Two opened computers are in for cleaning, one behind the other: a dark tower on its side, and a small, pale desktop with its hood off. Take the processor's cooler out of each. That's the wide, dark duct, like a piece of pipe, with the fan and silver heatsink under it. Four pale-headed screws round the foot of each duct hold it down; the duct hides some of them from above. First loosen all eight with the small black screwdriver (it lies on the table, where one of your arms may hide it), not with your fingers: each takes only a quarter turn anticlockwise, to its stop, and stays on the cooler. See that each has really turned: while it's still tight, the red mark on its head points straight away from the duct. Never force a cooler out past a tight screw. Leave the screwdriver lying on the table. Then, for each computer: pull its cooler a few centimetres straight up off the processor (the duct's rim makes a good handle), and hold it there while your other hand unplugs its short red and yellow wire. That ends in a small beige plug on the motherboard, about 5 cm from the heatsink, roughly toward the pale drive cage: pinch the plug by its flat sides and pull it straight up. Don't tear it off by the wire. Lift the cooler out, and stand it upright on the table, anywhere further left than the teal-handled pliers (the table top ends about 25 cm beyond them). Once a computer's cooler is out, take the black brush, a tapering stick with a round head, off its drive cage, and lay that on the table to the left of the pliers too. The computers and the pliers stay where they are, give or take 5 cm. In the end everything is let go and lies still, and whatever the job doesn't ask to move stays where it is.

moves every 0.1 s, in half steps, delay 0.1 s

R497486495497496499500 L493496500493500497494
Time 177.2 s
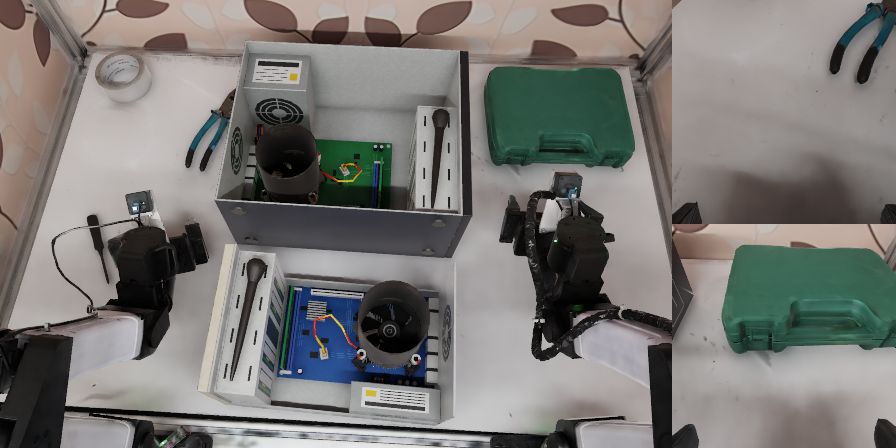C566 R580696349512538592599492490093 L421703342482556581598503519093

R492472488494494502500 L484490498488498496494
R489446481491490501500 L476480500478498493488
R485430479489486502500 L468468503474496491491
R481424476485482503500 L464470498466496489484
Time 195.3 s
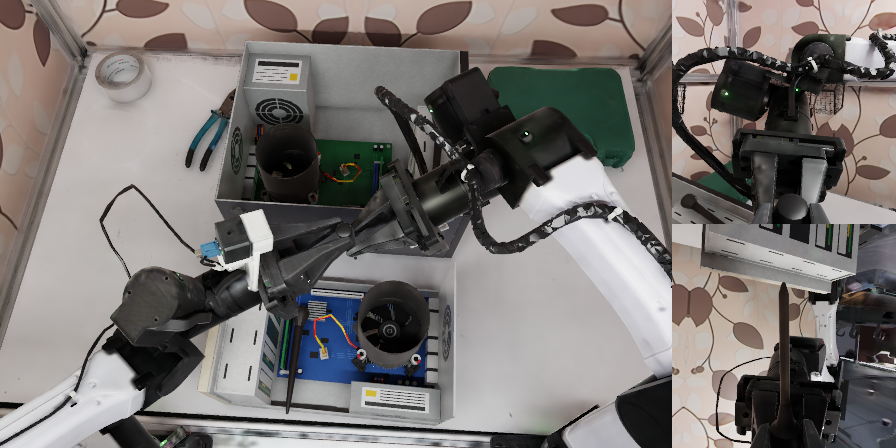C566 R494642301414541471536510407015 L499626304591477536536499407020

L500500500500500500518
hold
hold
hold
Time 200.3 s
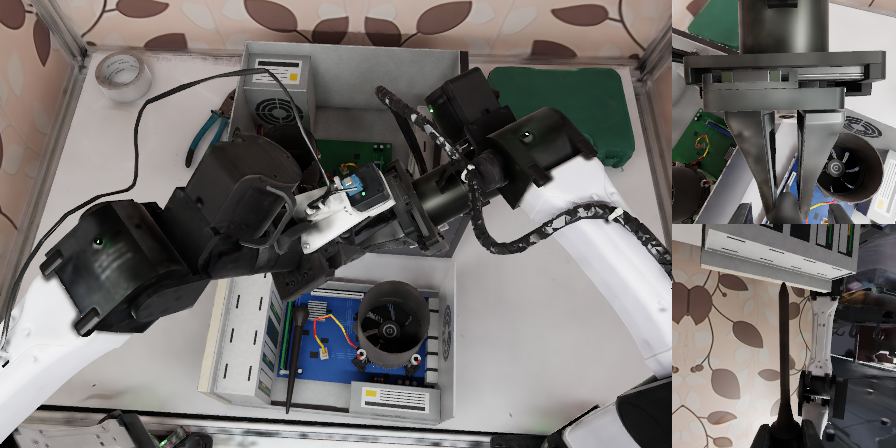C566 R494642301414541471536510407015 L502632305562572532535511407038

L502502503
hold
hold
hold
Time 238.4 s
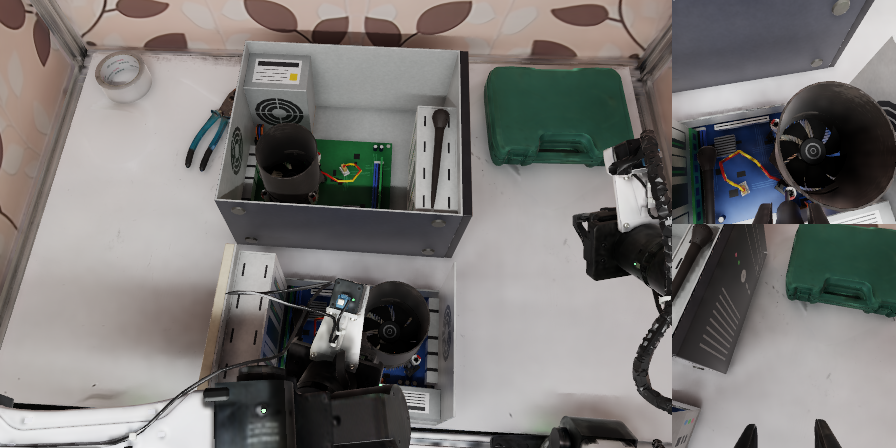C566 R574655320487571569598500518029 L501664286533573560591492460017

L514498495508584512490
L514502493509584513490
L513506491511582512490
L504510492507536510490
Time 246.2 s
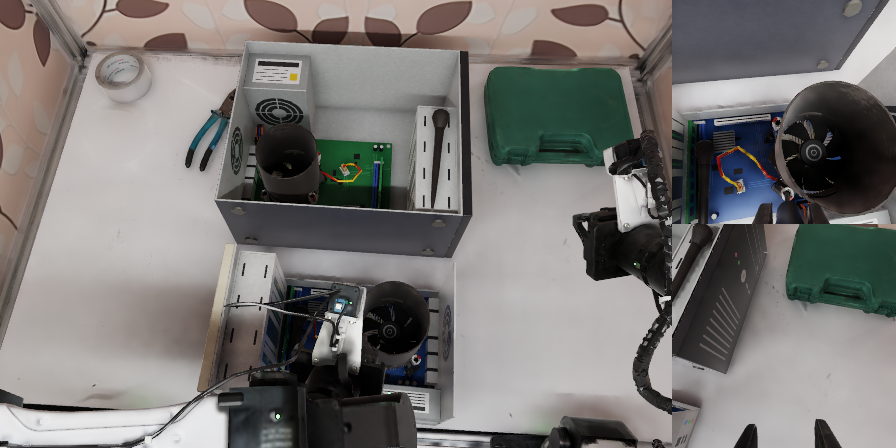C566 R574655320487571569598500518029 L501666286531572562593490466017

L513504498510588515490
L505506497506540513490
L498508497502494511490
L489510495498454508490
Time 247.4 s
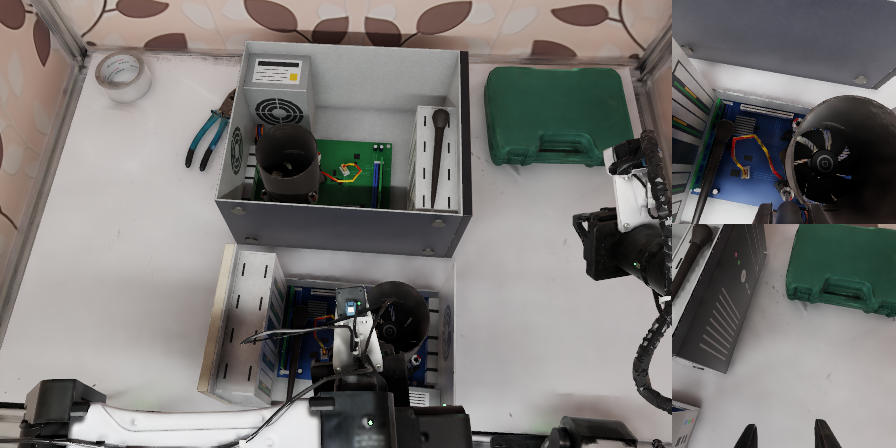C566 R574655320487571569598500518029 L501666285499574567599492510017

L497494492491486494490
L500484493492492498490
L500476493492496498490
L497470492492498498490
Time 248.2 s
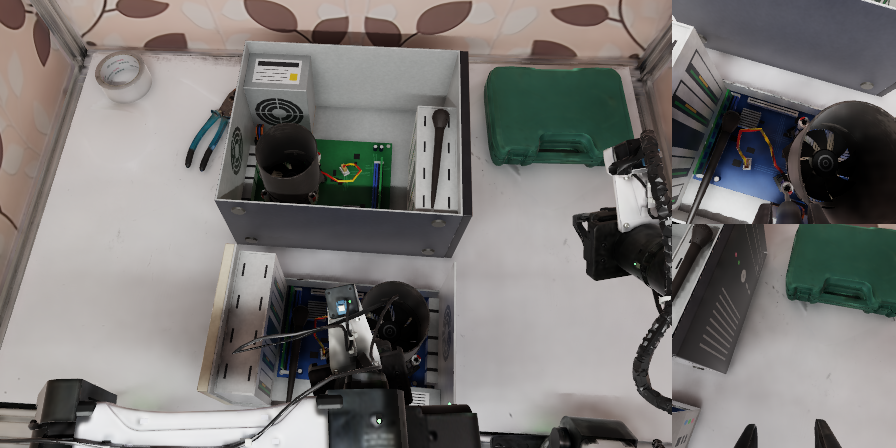C566 R574655320487571569598500518029 L500664284497576565598491515017

L493478497
L494478499
L496478498
L497480499
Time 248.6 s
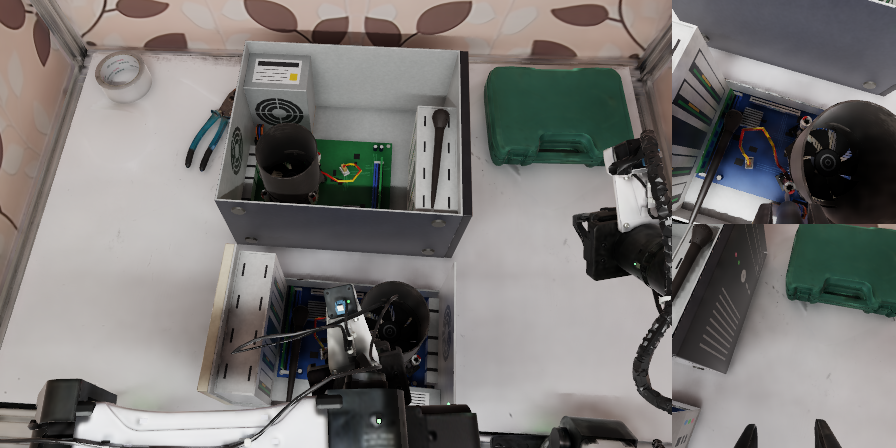C566 R574655320487571569598500518029 L500663284497576565598491516017

L497484499
L496490501
L497494499
L500494500
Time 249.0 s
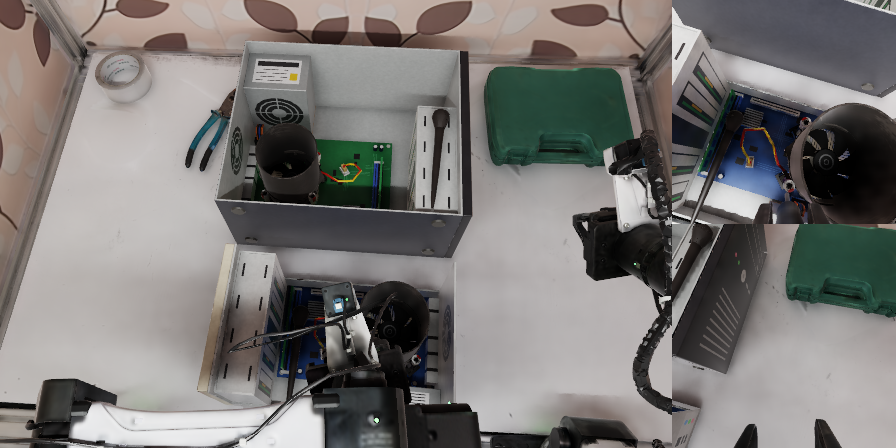C566 R574655320487571569598500518029 L500662284496576565598491516017

L500494500
L500496500
hold
hold
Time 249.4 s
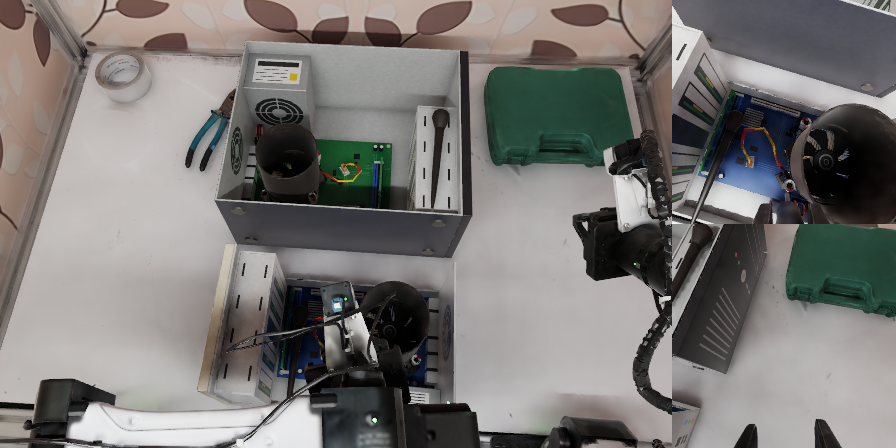C566 R574655320487571569598500518029 L499661284497576565598490516017

hold
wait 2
L505502504504522502490
L508500509505542504490
L511498512509562506490
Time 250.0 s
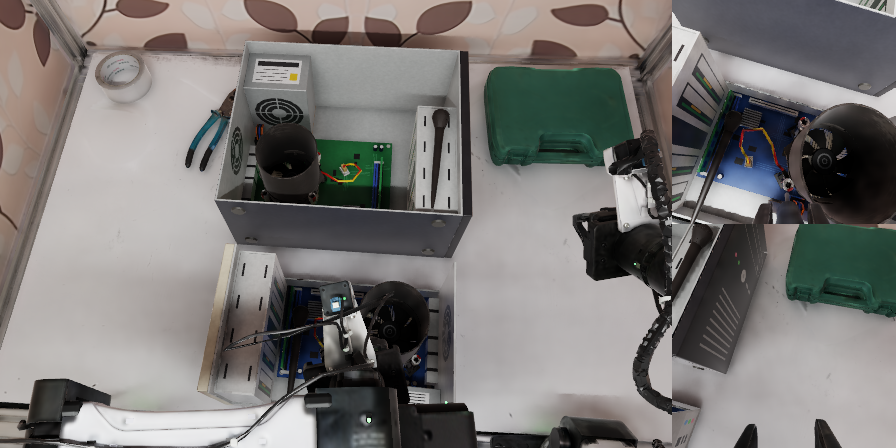C566 R574655320487571569598500518029 L499662284501576565599491510017

L520494515511572505490
L526500514509554503490
L531508510507534503490
L532516505504520502490
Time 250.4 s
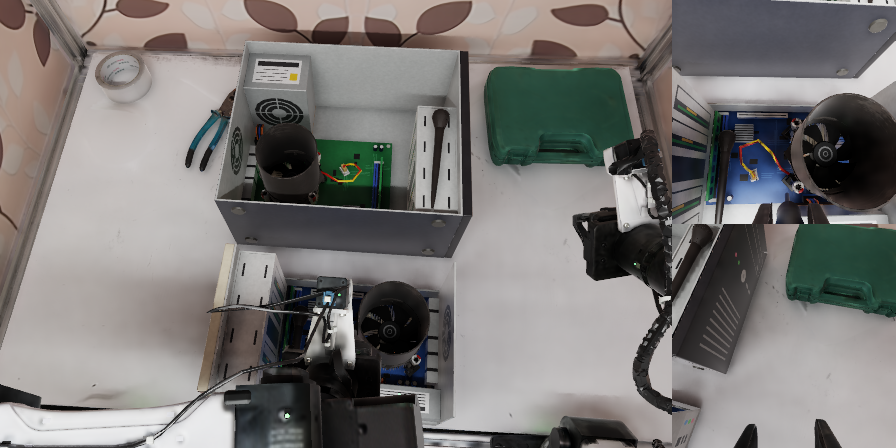C566 R574655320487571569598500518029 L498660285517574565598492483017

L524524503502512503490
L515522504502506503490
L512516504
L511514505
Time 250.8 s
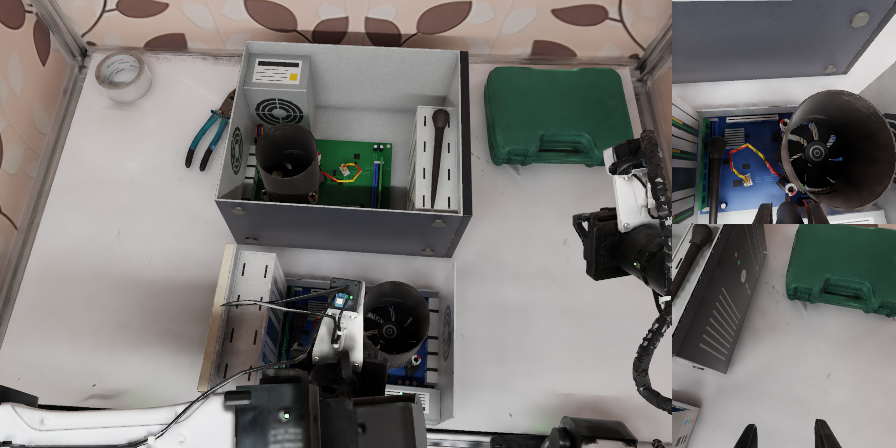C566 R574655320487571569598500518029 L500661285520574565598492480017

L509514503
L508514504
L508514504
L508514504
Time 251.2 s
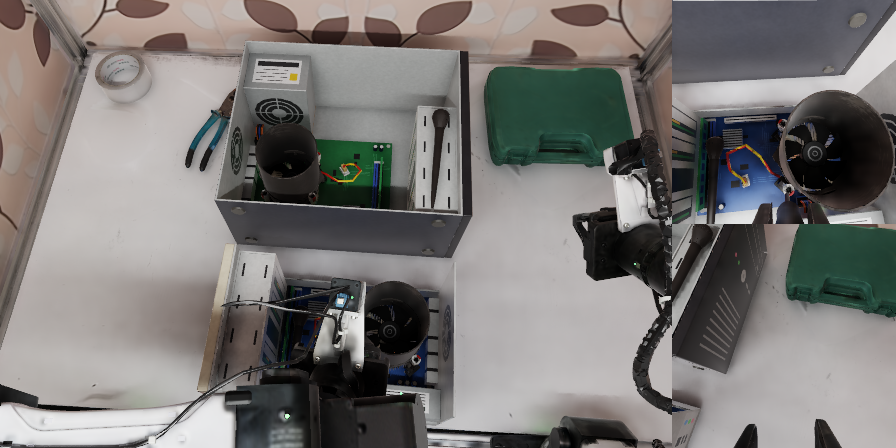C566 R574655320487571569598500518029 L501661285520574565597492479017

L507510503
L504508502
L501506502
hold
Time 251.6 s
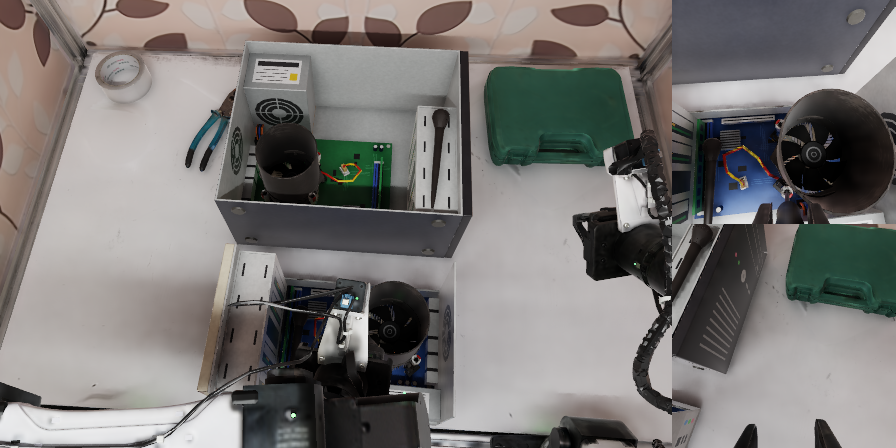C566 R574655320487571569598500518029 L502663285520574565597493478017

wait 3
L501500502
L502500503
L502504503
L501506502
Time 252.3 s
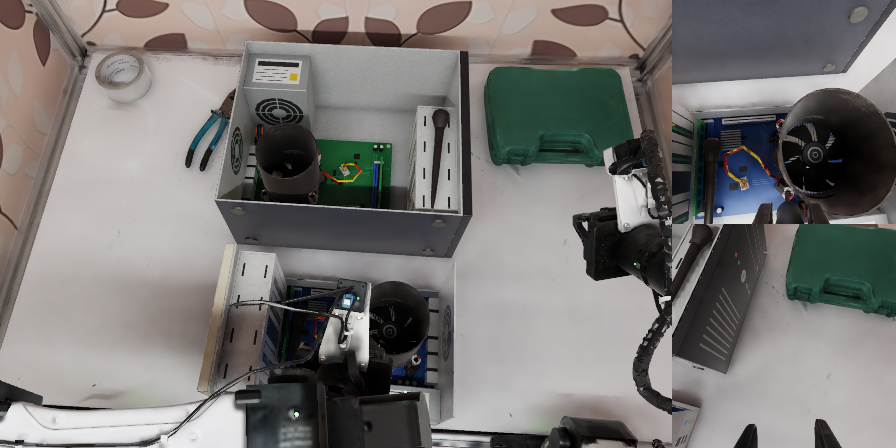C566 R574655320487571569598500518029 L502663286519574565597493479017

L502508499
L500510500
L502512499
L499514498
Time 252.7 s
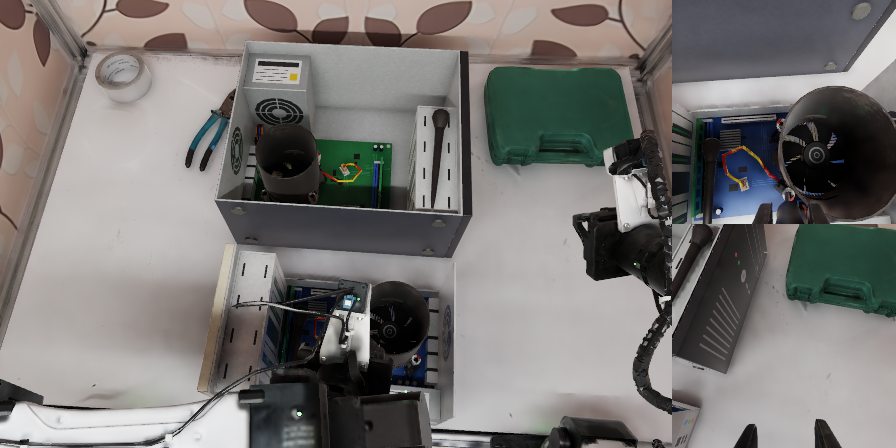C566 R574655320487571569598500518029 L502665286519574565597493479017

L496510498
L496508498
L497508499
L497508499
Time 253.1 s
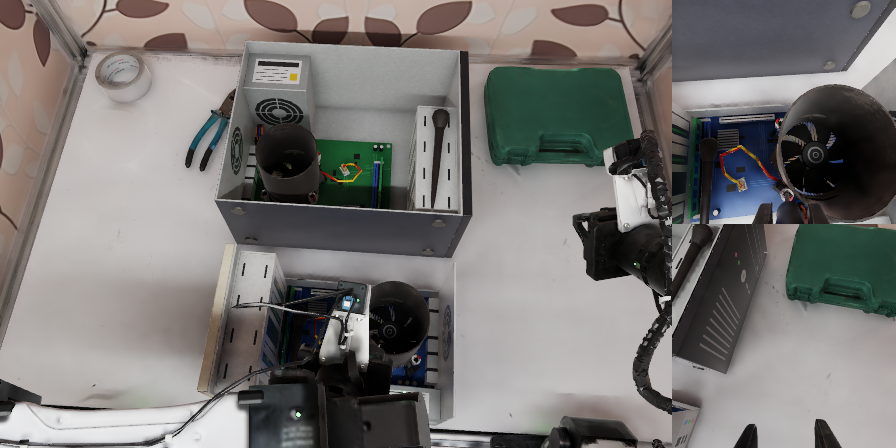C566 R574655320487571569598500518029 L502665286520574565597492479017

L497508499
L497508499
L499508498
L499508498
L499508498
L499508498
L497508499
L497508499
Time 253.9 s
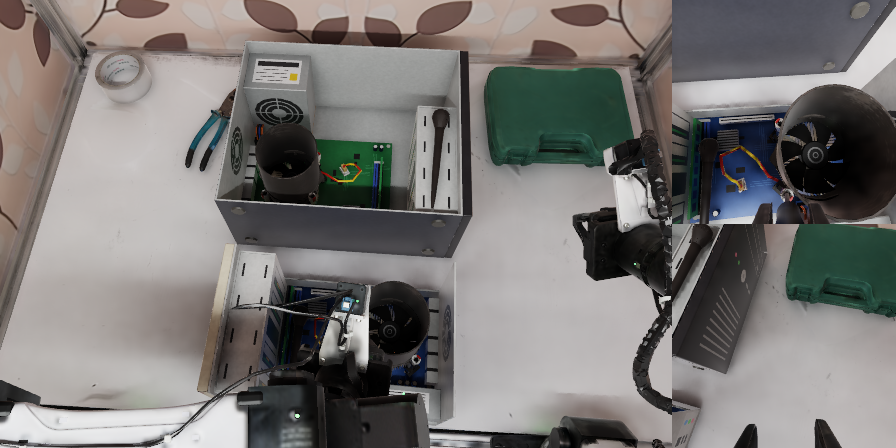C566 R574655320487571569598500518029 L502665286520573565597492478017

L497508499
L497508499
L499508498
L500506500501512502490
L502506499504524502490
L495508496501504502490
L488510493497478502490
L487510492492456503490
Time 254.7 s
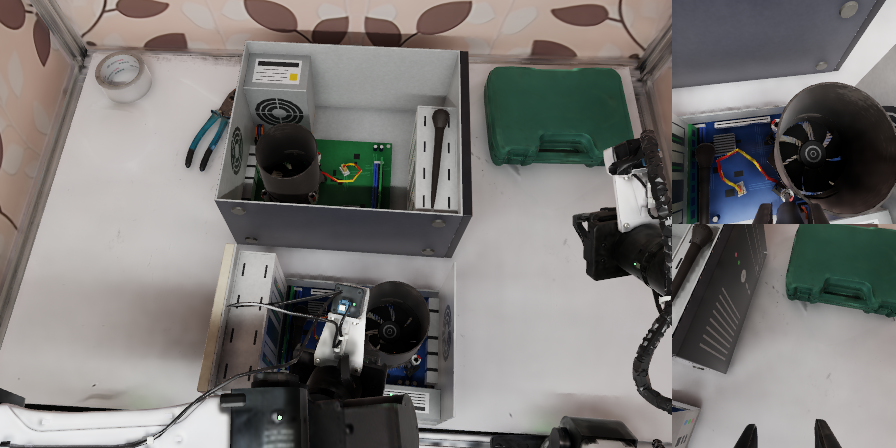C566 R574655320487571569598500518029 L501665285523572565596491475017

L488508489490444500490
L489508488489438498490
L491508487487434495490
L492508488489450495490
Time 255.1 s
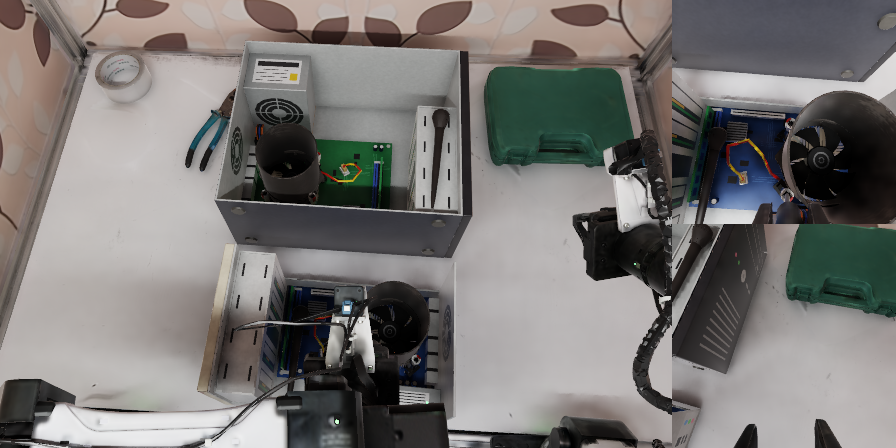C566 R574655320487571569598500518029 L501666285504574567600493502017

L494508487491468494490
L495500489493482493490
L499492491491488494490
L502482492492492496490
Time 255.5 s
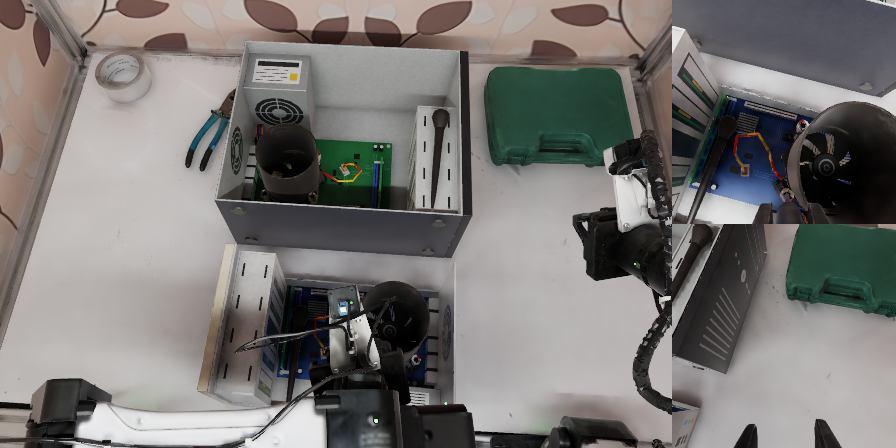C566 R574655320487571569598500518029 L501666285498574567599491513017

L502474492492494496490
L498468489495496496490
L492466488
L489474491
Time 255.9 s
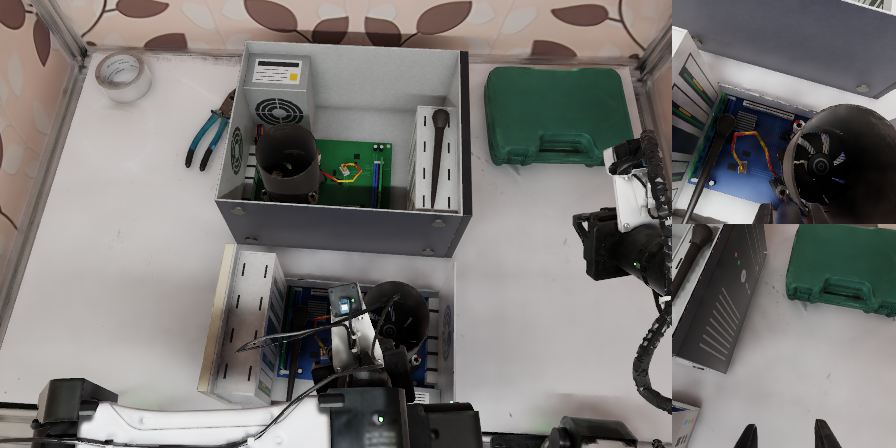C566 R574655320487571569598500518029 L501663285498575567598489515017

L487482492
L490484492
L492486491
L492484491
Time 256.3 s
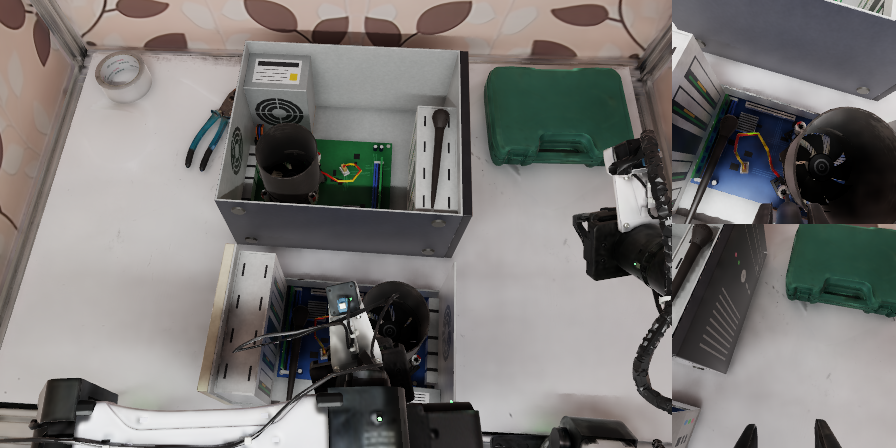C566 R574655320487571569598500518029 L501663285497575567598490515017

L493484493
L493488493
L495494493
L497496495
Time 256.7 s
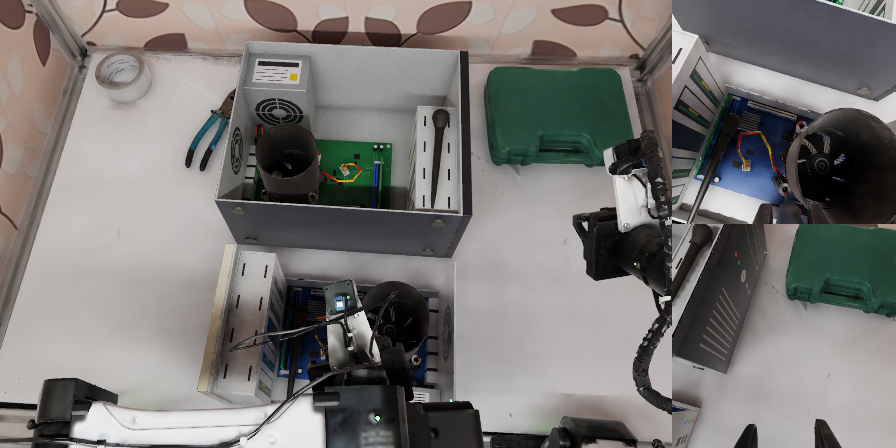C566 R574655320487571569598500518029 L500661284497575566598490516017

L499496496
hold
hold
hold
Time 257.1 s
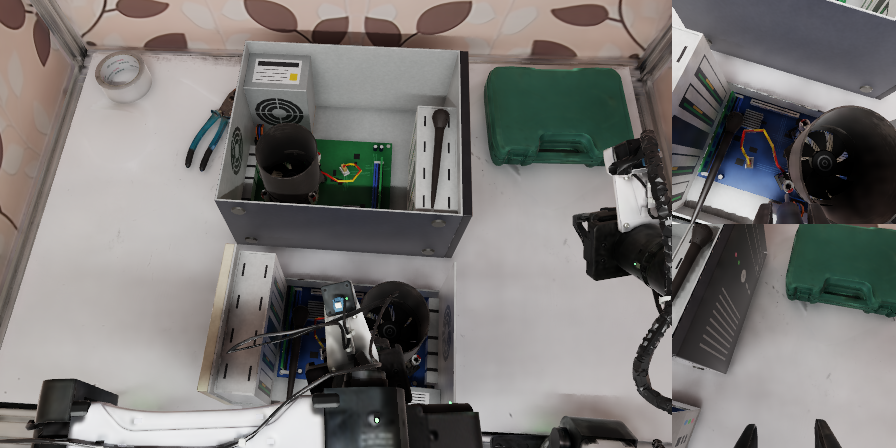C566 R574655320487571569598500518029 L500661284496576565598490516017

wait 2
L497494514489512502490
L491490526476526504490
L490488531478542503490
L488488532483554500490
L496496519493566500490
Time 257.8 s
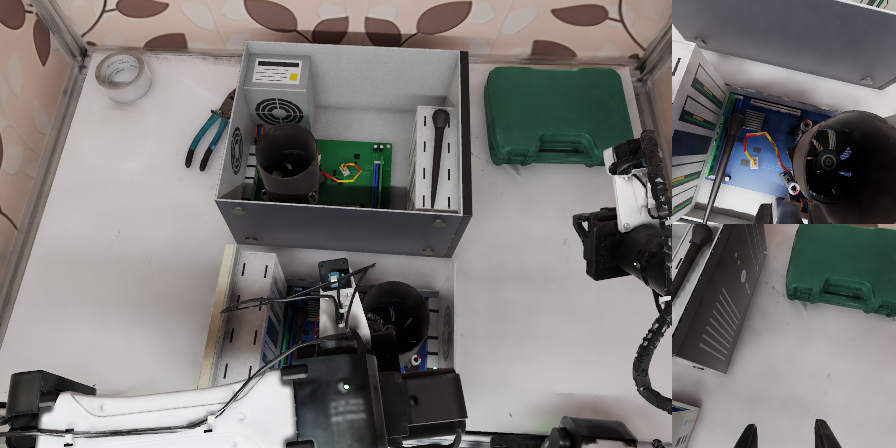C566 R574655320487571569598500518029 L496659288503582558600493505017

L510502518498570497490
L516504520504574495490
L519500524504576492490
L527494530507586488490
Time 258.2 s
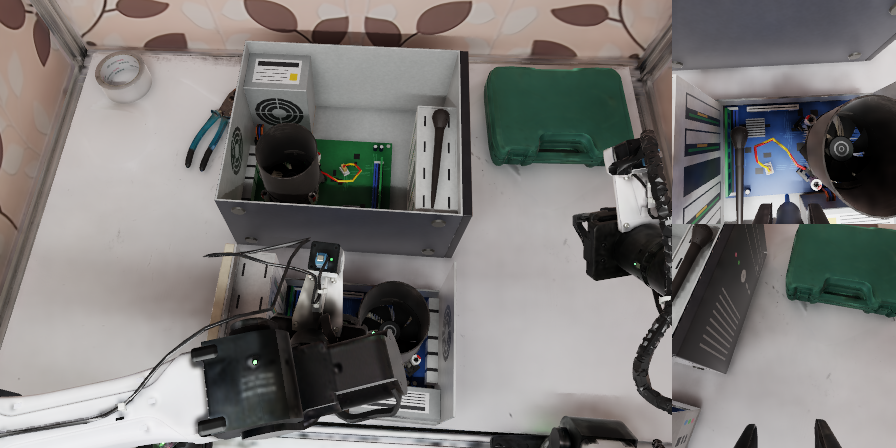C566 R574655320487571569598500518029 L493661291519584551596494474017

L532490534509594484490
L540488538510604483490
L548486538512612482490
L556482537513618479490
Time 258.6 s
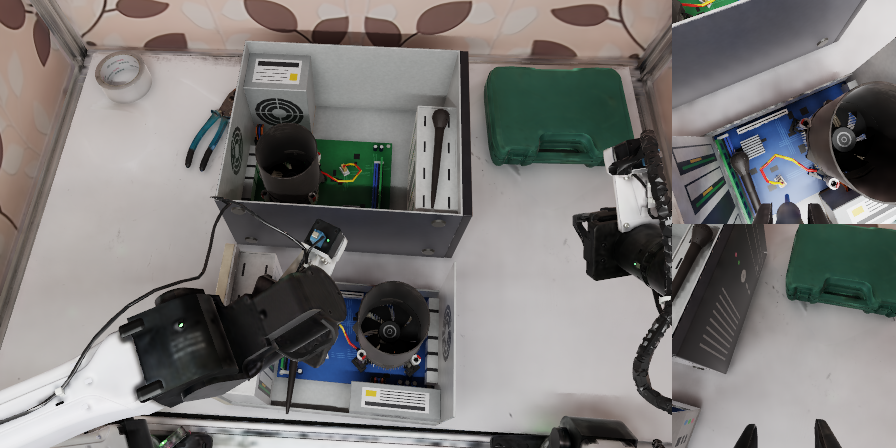C566 R574655320487571569598500518029 L492661298539584538579490440017

L557482531514622478490
L565484528516620477490
L572480528515616475490
L571472522515604473490
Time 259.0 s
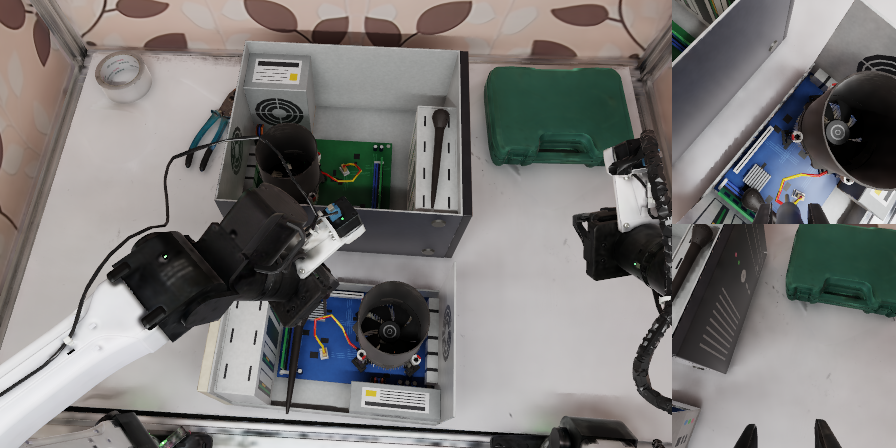C566 R574655320487571569598500518029 L497663305555582514541487410017

L559472516514592474490
L550482500511574478490
L547490490508560480490
L537502487508542483490
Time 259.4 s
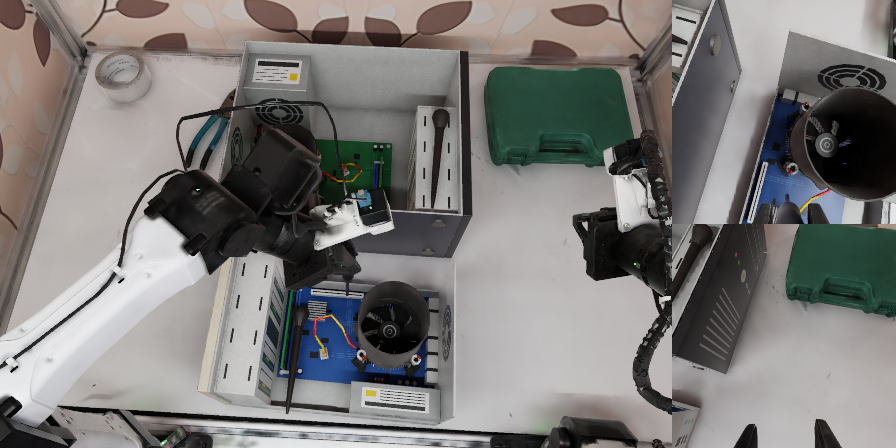C566 R574655320487571569598500518029 L504662307562578494506488401017

L530508491506530484490
L525502498504520485490
L522502500503514486490
L521502503502510489490
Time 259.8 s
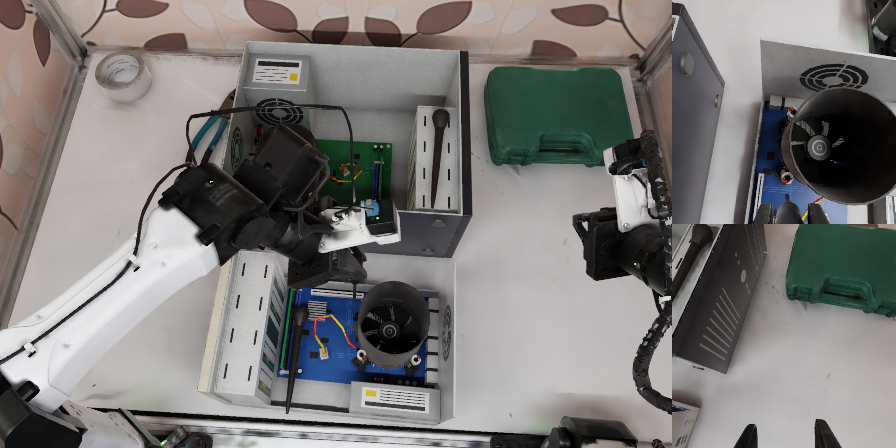C566 R574655320487571569598500518029 L506662306563577490497490401017

L519500504502508489490
L519500504502508489490
L518500502502508489490
L517500503502506489490
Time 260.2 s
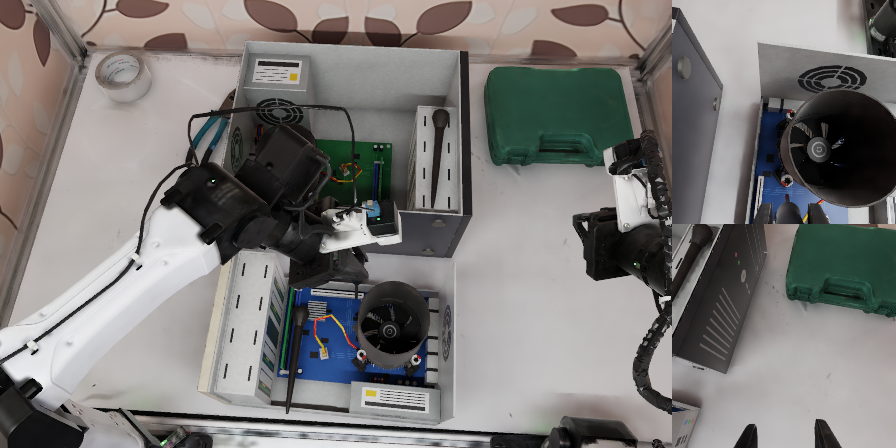C566 R574655320487571569598500518029 L507662306564576489495490401017

L511502502502504492490
L506500501
hold
hold
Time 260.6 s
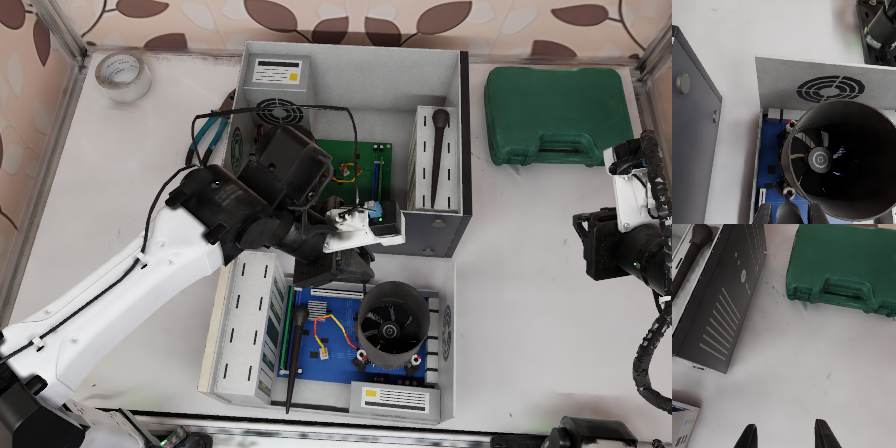C566 R574655320487571569598500518029 L508662306567574488492491401017

hold
L497502499
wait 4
L499500498
L501500497
L502504499
L502508499
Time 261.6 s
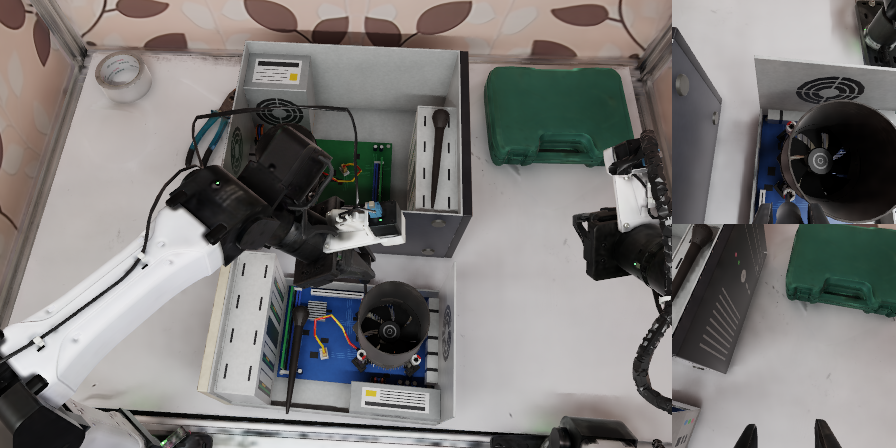C566 R574655320487571569598500518029 L508663306566574488492491401017

L502512499
L503512501
L503510501
L503508501
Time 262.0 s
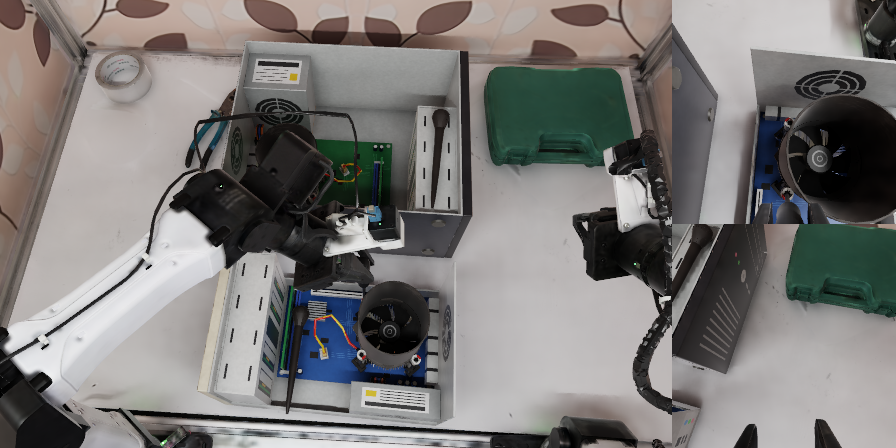C566 R574655320487571569598500518029 L508665305566574487492490401017

L501510502
L500512500
L501512502
L501512502
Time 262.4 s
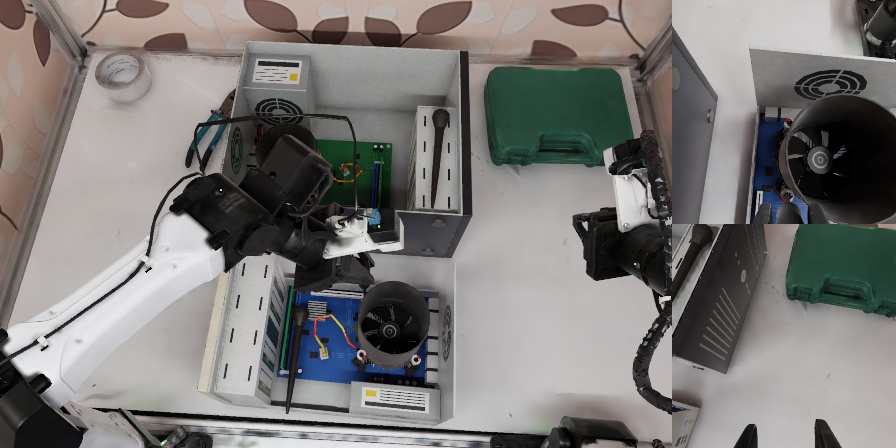C566 R574655320487571569598500518029 L508666305567573488492491401017

L501512502
L501512502
L499512506498474504490
L497512509497448507490
L495512513496428508490
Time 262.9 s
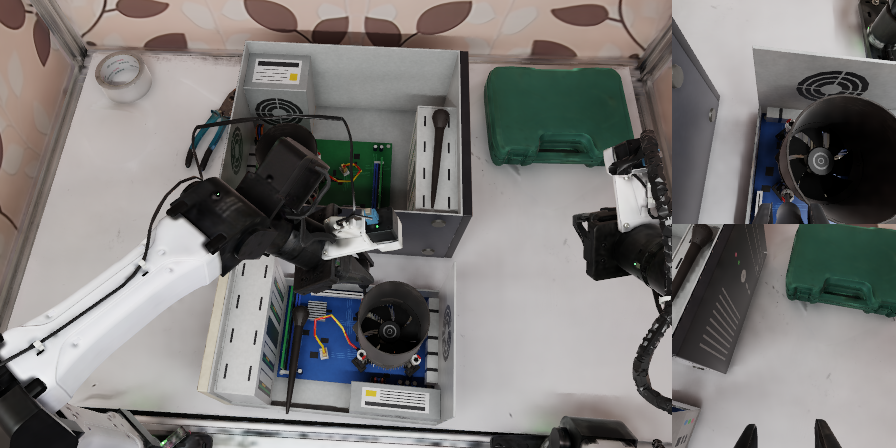C566 R574655320487571569598500518029 L508666305568573493500491400017

L492512517493418512490
L488512518489412512490
L484512518488408511490
L480512516488404511490
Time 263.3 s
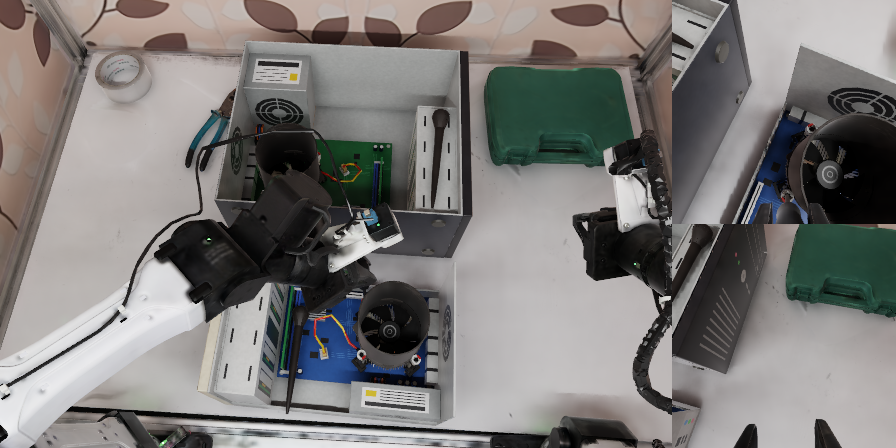C566 R574655320487571569598500518029 L508666306564575517536491407017

L477512513488402511490
L477512509486400512490
L475512505486400512490
L474512501485402513490
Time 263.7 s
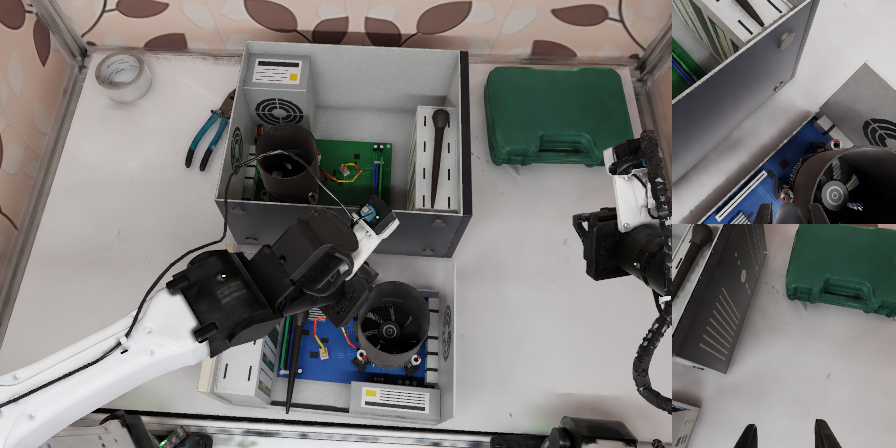C566 R574655320487571569598500518029 L507666307548578540572491431017

L473512496483404511490
L476512492485404510490
L477512487484406508490
L480512485486406507490
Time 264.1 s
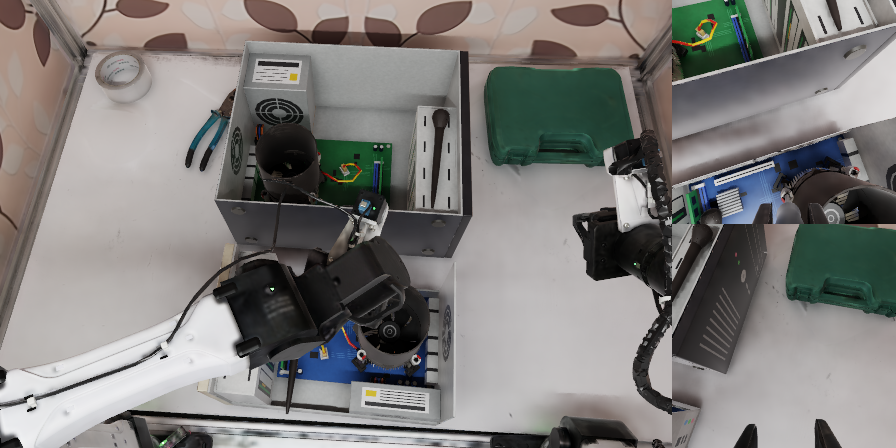C566 R574655320487571569598500518029 L505666308524581553595493469017

L483512482486406507490
L486508480488420503490
L490506478489432502490
L491500480492450498490
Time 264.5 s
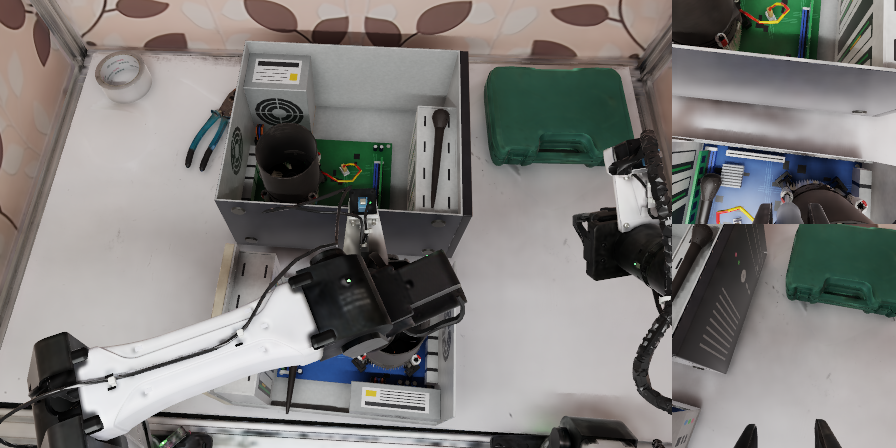C566 R574655320487571569598500518029 L504666308499583556600497507017

L493492483492464498490
L495484482493476497490
L496476483493484497490
L502470496496486498490
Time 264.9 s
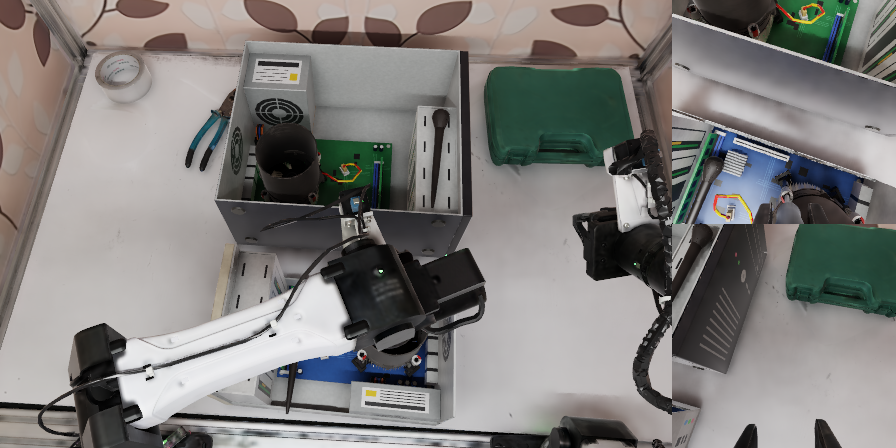C566 R574655320487571569598500518029 L503665308491584554597496522017

L505470511500486500490
L502480513501490502490
L494488509502492503490
L492490503501494502490
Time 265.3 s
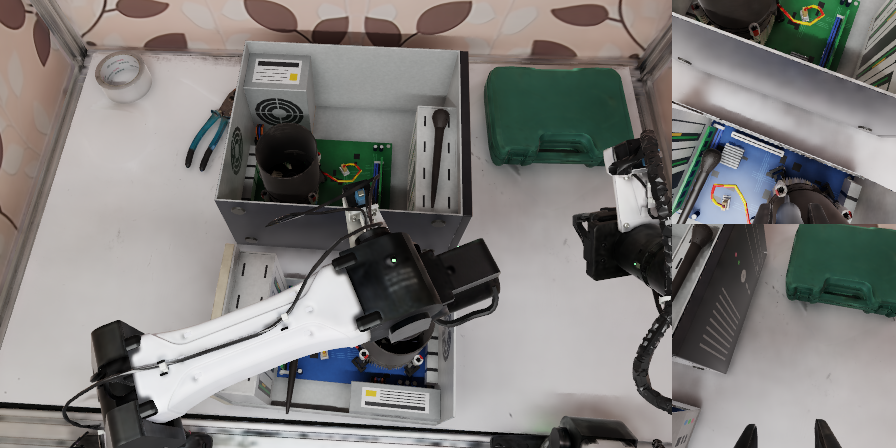C566 R574655320487571569598500518029 L505663308490585552597497525017

L496488505503494501490
L496488505
L496488505
L495490503
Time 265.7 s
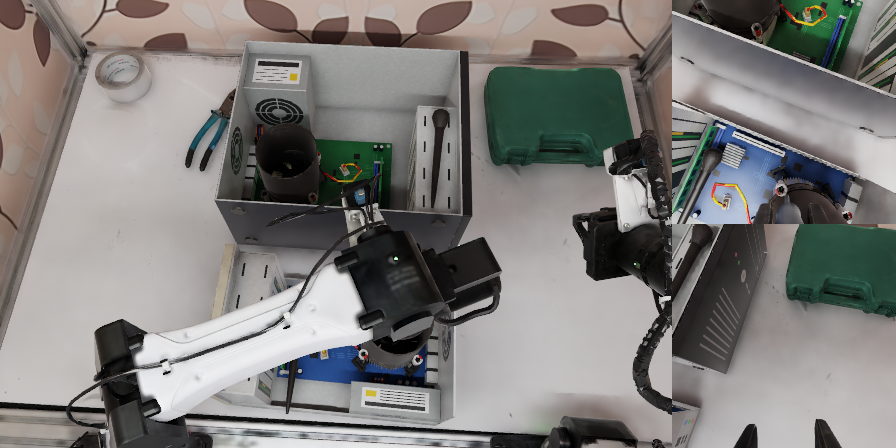C566 R574655320487571569598500518029 L505662308489585551596497526017

L498492504
L498496504
L498498504
L498498504
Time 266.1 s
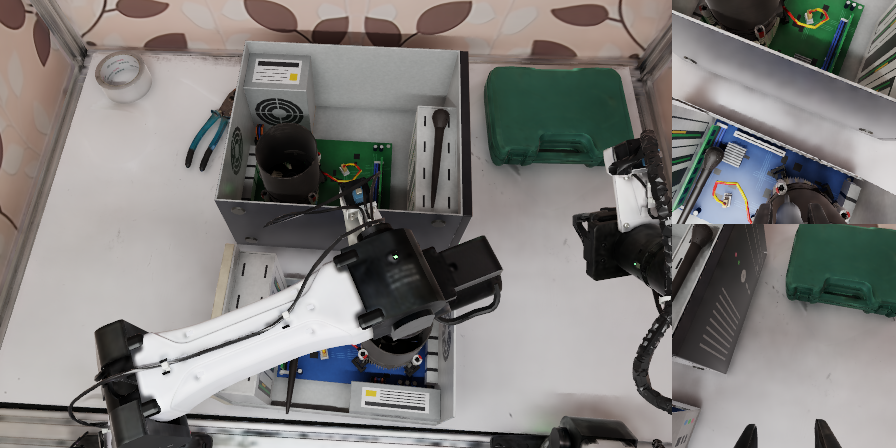C566 R574655320487571569598500518029 L505662308489585551596496527017

L498498504
L498498504
hold
hold
hold
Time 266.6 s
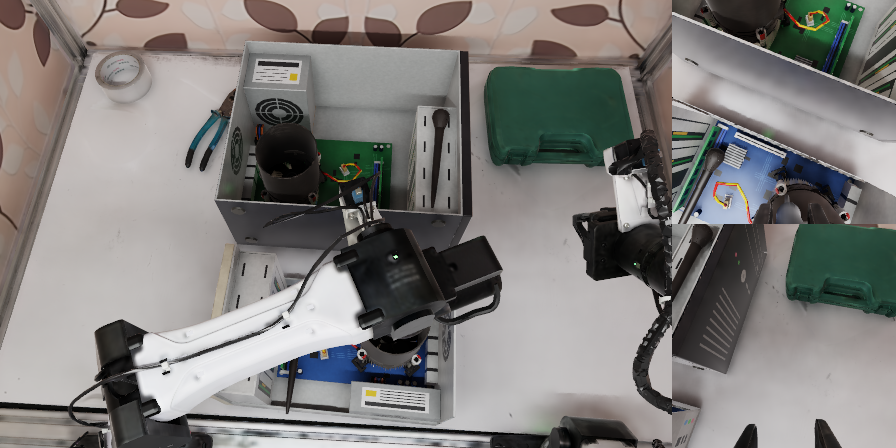C566 R574655320487571569598500518029 L504661309488584552596497528017

hold
hold
hold
L498496504500514500490
L497490507503528501490
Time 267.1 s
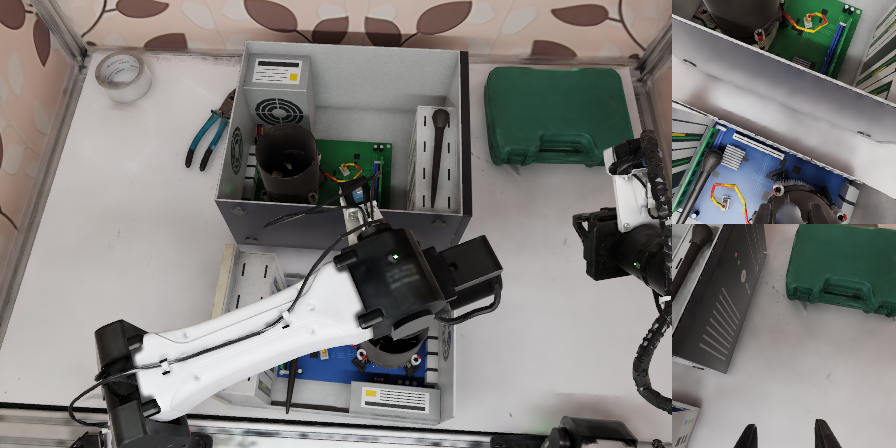C566 R574655320487571569598500518029 L505661309489584553596496527017

L503486508503546501490
L510474508505558497490
L524468508504566492490
L533474506504572492490
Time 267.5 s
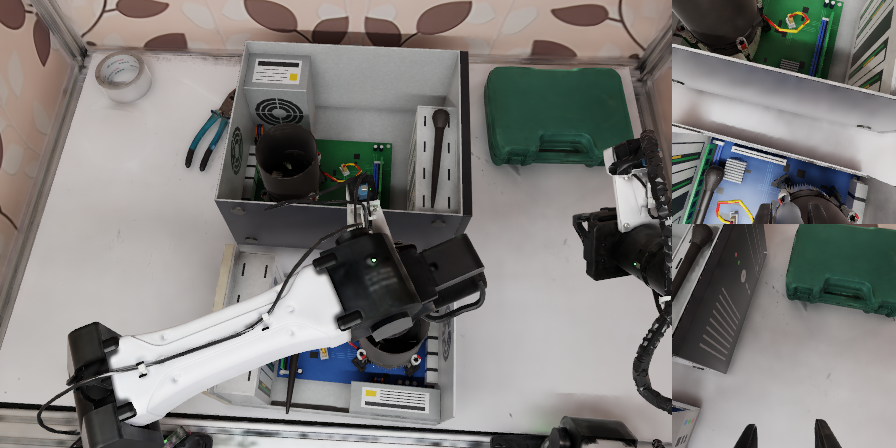C566 R574655320487571569598500518029 L505662311499584555600498506017

L543482507504582492490
L549486505504590492490
L560482503503604491490
L571474498505614487490
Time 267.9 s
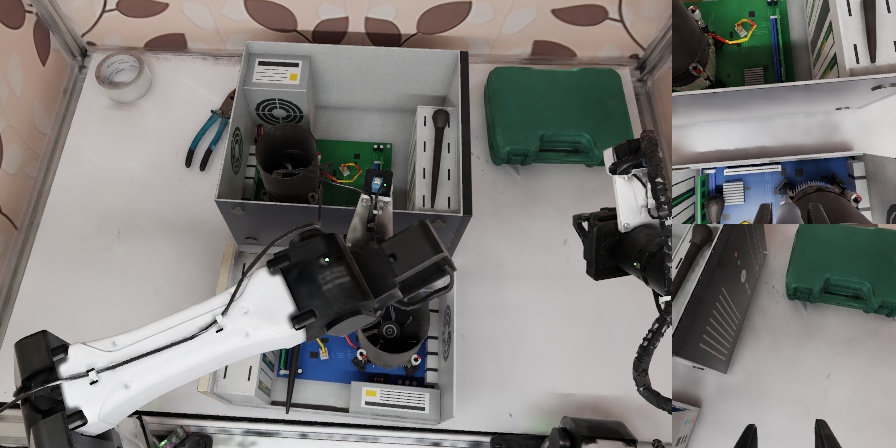C566 R574655320487571569598500518029 L508663313518584551595498470017

L578472490505624487490
L581470481507628486490
L583470473506632484490
L582472468504636485490
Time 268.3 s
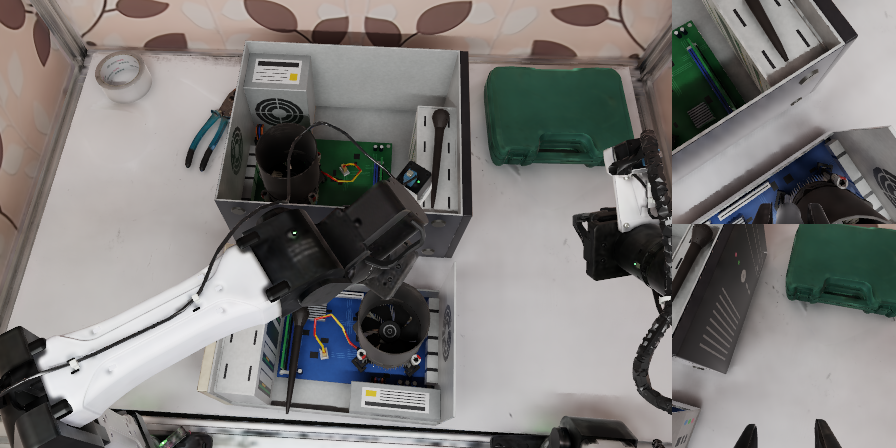C566 R574655320487571569598500518029 L516663314543584532566495425017

L583474463504634485490
L578480454503632486490
L559488441499620488490
L545488438496608491490
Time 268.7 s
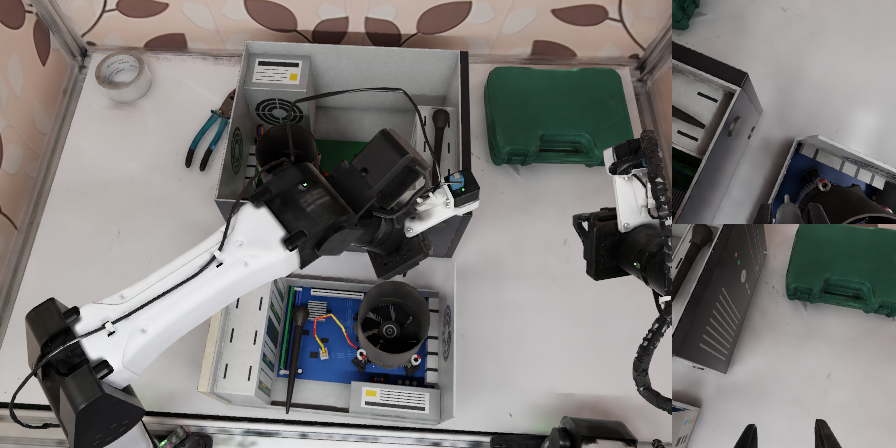C566 R574655320487571569598500518029 L528661313556583505515495401017

L529490439494590492490
L517490443493578493490
L499496442491564494490
L489498445491554494490
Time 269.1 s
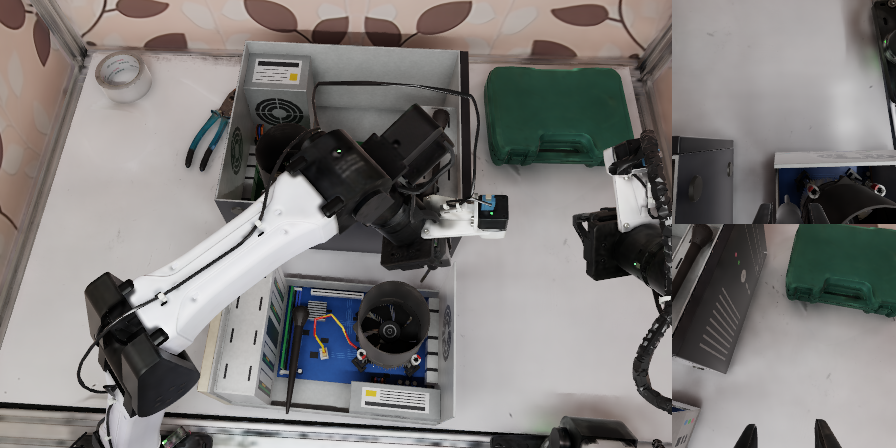C566 R574655320487571569598500518029 L533661308554583484479495402017

L486506451491540494490
L493508461490530492490
L500506471492522491490
L501504477490516492490
